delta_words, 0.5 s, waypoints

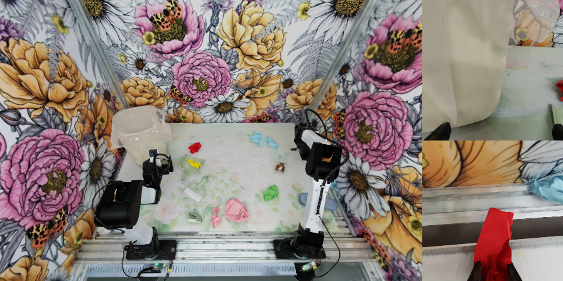R 560 851 577, 58 81 -6, -7 -3 -100, 22. L -266 767 522, -6 27 96, 100 -2 7, 94. Camera 880, 0 77 64, 100 1 0

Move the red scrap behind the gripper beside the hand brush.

R left 27 up 61 near 4 tipaway 1 tipright 1 close 22 L right 0 tipaway 0 open 1
